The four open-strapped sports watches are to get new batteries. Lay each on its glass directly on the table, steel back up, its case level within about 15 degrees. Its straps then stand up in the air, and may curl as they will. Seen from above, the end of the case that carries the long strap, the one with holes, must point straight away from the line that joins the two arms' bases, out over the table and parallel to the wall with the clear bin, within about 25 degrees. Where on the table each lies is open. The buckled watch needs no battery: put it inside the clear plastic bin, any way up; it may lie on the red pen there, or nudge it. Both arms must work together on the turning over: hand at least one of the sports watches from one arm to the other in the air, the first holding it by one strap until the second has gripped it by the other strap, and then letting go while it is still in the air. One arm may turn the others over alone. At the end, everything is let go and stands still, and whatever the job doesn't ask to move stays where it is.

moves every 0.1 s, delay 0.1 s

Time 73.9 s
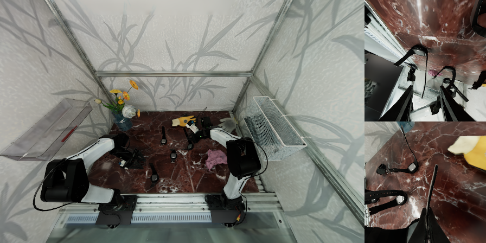C550 R506674361421558519546536581003 L446670309568570479499530595047

R472483548516489531499
R473482547515488530499
R476487542515486530499
R480493536514485529499
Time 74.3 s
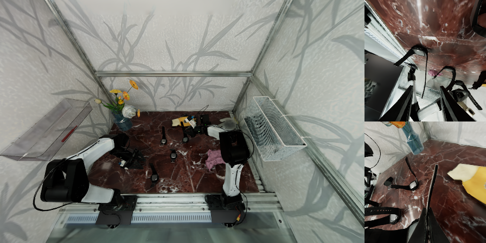C550 R500672373409537518532538587003 L446670309568570479499530595047

R487504521512487523499
R493510510509490516499
R496510503508492512499
R497508502508493509499
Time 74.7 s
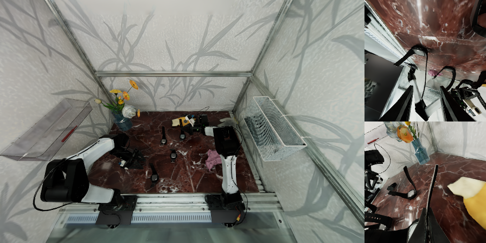C550 R496676380402517511517538591003 L446670309568570479499530595047

R499510502507495507499
R500511502506496505499
R500511502506497504499
R501512502505498503499
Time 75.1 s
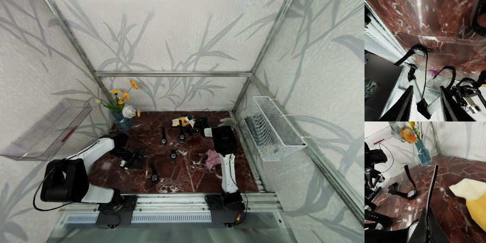C550 R496678380401513509513536592003 L446670309568570479499530595047

R501513502505498503499
R501514501504498503499
R501512501504498502499
R501510500503498502499
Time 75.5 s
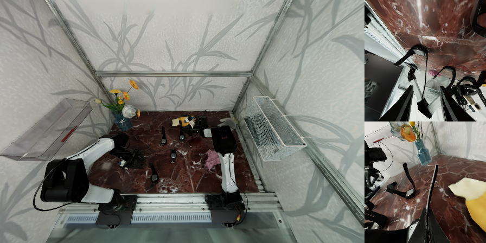C550 R496680381401513509513535593003 L446670309568570479499530595047

R501507500504498502499
R501507500503498502499
R501507500503498502499
R501507500503498502499
R501506501503498502499
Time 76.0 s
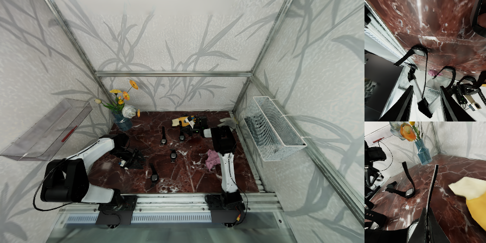C550 R496681380401512508512535593003 L446670309568570479499530595047

R501503501503499502499
R500500501503499501499
hold
hold
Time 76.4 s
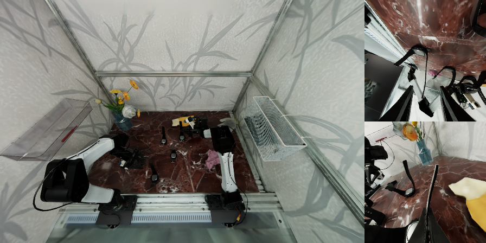C550 R496682380401510507510533594003 L446670309568570479499530595047

hold
hold
R500501500500501500540 L497501502504507501489
R500501500500501500540 L494503504508513502489
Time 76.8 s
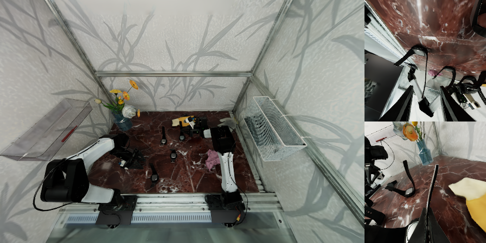C550 R496682381401510507510532594016 L445670309568570479499529596043

R511494500500500500532 L491505505511519503494
R522488500499500500508 L490508501510522504500
R533481500 L489510499509524505500
R538471500500499501500 L488510498509525505500
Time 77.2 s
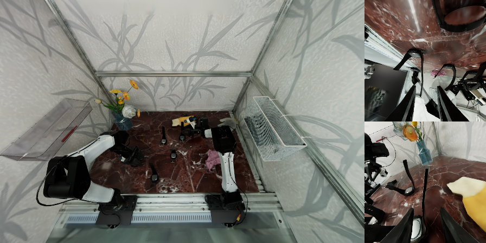C550 R501683381401511508512534593048 L443670312563575479515515598037

R533459499502498502500 L488509498509526505500
R527450496503497502500 L488509497509526505500
R514457493503496502500 L488509497509527505500
R505469491502496501500 L488510497509527505500
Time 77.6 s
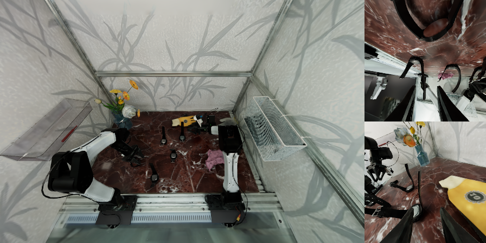C550 R512675384401510510512532594048 L439672313555580476536503593037

R499481490500497501500 L488510498509528505500
R498486491 L488510498509528505500
R497485493 L488509499508528505500
R497484494 L488510499508528505500
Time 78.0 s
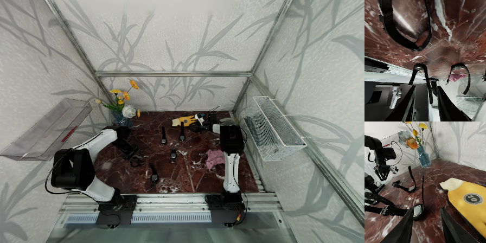C550 R513674383401510508511533594048 L436674314547585475556493582037

R498485495 L488510500508528505500
R499488496 L487510500508528505500
R500494497 L487509501509528505500
R500501498 L487509502509528505500
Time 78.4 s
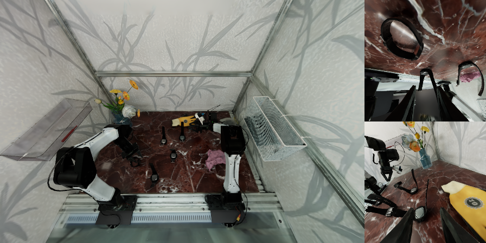C550 R513669382401509507510531595048 L432675316538589475574487566037

R500505499 L487509503509528506500
R500505499 L487509504509528506500
R500504500 L488510506509527505500
R500504500 L488510507509526505500
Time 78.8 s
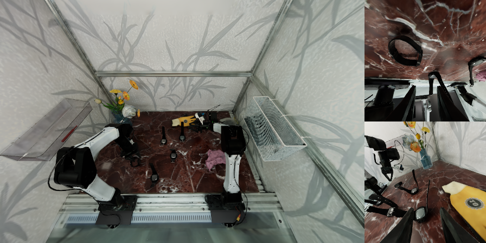C550 R513669381401509507510532594048 L428677316529592476588484545037

R500503500 L490509507508522504500
R500503500 L491508508508521504500
R500503501 L491508508508521504500
R500502501 L492507508508520504500
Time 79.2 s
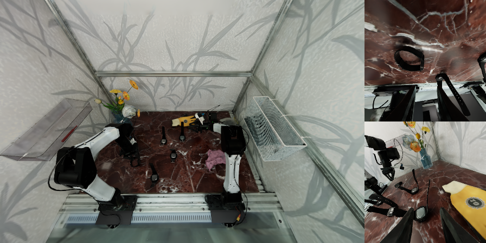C550 R513669381401509507510532594048 L425678318524595478595483528037

R500502501 L494506507506516503500
R500502501 L496505505504511503500
R500502501 L498504503502507503500
R500502501 L499504503501505503500
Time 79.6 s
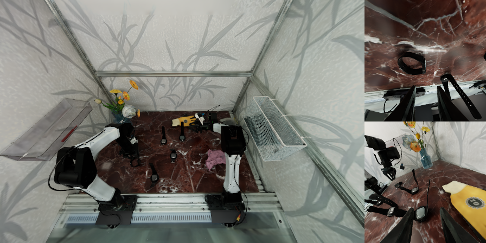C550 R513669381401509507510532594048 L423679319521596479597483518037

R500502501 L499504503501505502500
L499504503501504502500
L499503503501503502500
L499503502
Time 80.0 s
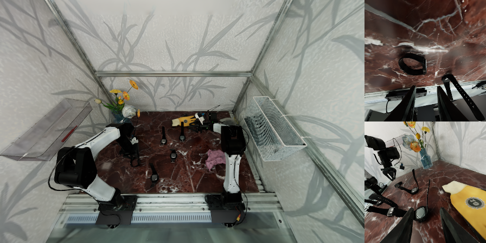C550 R513669381401509507510532594048 L423679319519596480598484515037

R500502501 L500503501
R500502501 L500502500
R500502500
R500502500
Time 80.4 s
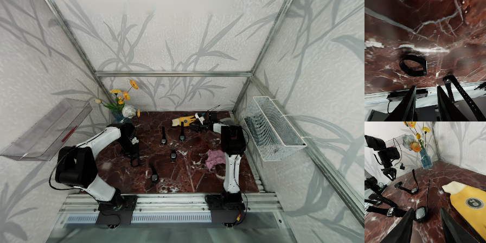C550 R513669381401509507510531594048 L423680319518596480598485514037

hold
L501513498499497499500
R500502500 L502523497499495499500
L502525496499494499500
L503525495499494499500
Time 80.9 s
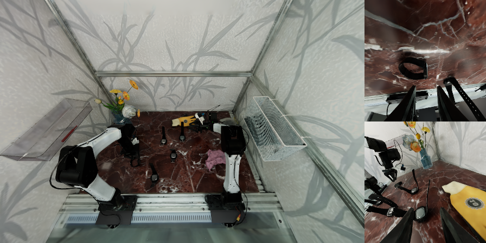C550 R513669381401509507510531595048 L423684319518596480598485515037

L504521498500495499500
L505520498500495499500
L505518497499496499500
L505516497499496498500
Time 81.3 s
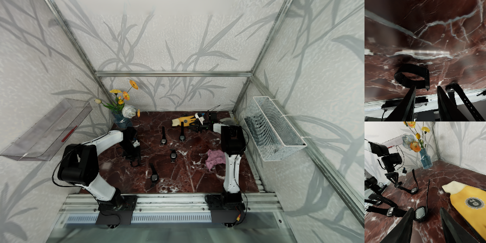C550 R513670381401509507510532594048 L423690319518597481598485516037

L505514497499496498500
L505511496499497498500
L505510495499497498500
L505511494498497498500
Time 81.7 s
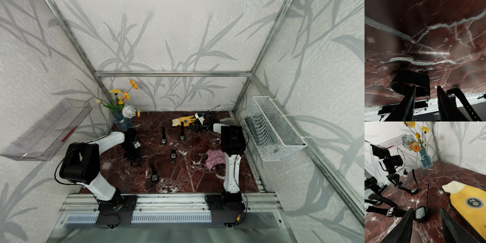C550 R513670382401509507510532594048 L424693319518597482597485517037

L504511493498497498500
L504509494498497499500
L504505494498497499500
L504503495498497499500
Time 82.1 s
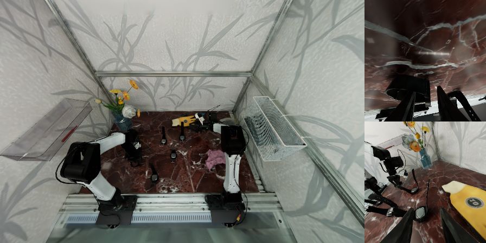C550 R513670381401509508510532594048 L424695319518597482597485517037

L503503494497497499500
L502503494497497498500
L502503494497498499500
L501501495
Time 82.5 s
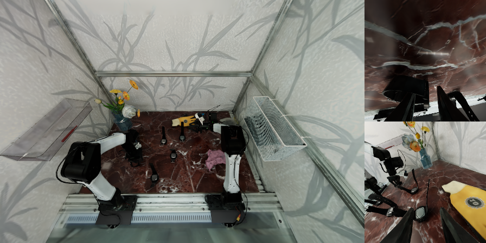C550 R513670381401509508510532594048 L425696318519596481597485519037

L500500498
hold
hold
hold
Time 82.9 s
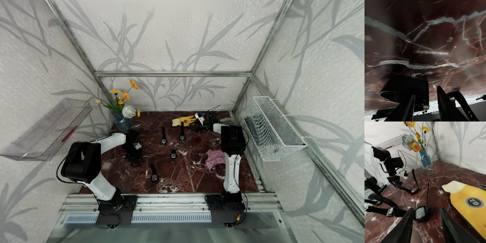C550 R513670381401509508510532594048 L425696318519596481597484519037

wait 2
L500500499500500500462
L500500499500500500462
L500500499500500500486
L500500501501500500493
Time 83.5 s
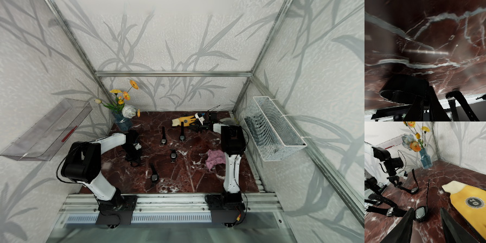C550 R513670381401509508510532594048 L425696317519596480597485520008

L500500501501500500493
L500500501501500500493
L500489500
L500478500
L499464500
L500452503
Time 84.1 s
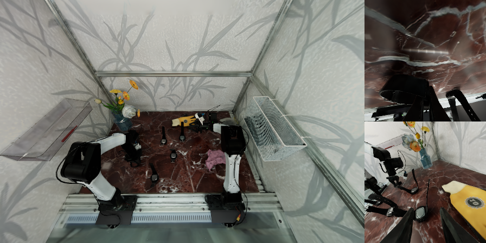C550 R513670381401509508510532594048 L425693316519596479597485520008

L500460504
L500474499
L499487495
L499491497
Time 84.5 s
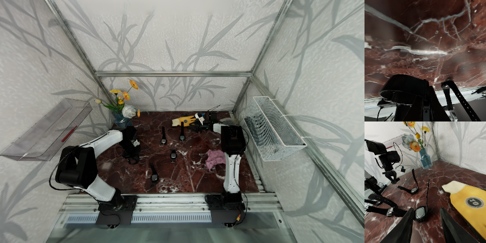C550 R513670381401509508510532594048 L425685318519596480597484520008

L500492500
L500492501
L500493503
L500494503
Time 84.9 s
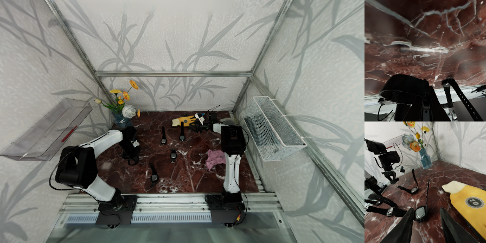C550 R513670381401509508510532594048 L425685317519596479597485520008

L500496503
L500498501
hold
hold
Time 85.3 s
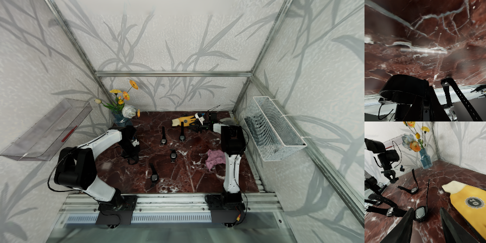C550 R513670381401509508510532594048 L425683317519596481597484520008

hold
L491485502505497503493
L481471503509493506493
L473453503514491510493
L466445502516488512493
L464444498515487514493
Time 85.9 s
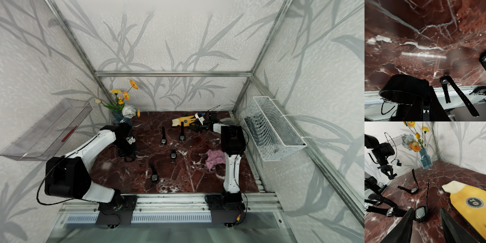C550 R513670381401509508510532594048 L420670320516599497596485524008

L463446495514486514493
L464450494514486515493
L464453495515486515493
L466455496516486515493
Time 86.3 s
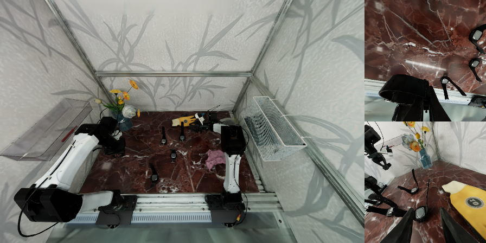C550 R513670381401509508510532594048 L411652319504598518594491533008

L466456498517485515493
L466456500517485515493
L467456502518485515493
L467455504519485516493
